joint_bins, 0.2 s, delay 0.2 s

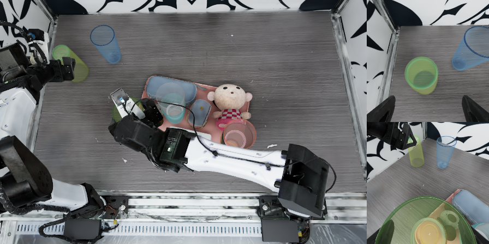R joints 72 109 86 -14 29 19, 249 175 208, 68 52 -52, 61 -79 -1, 81. L joints 21 93 65 -15 18 16, 437 422 164, 75 -3 -66, -4 -100 0, 89. Camera 2 1 873, 31 3 -95, 0 -100 -3

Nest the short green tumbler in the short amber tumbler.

128 129 125 130 129 128 213 128 130 129 129 128 128 255
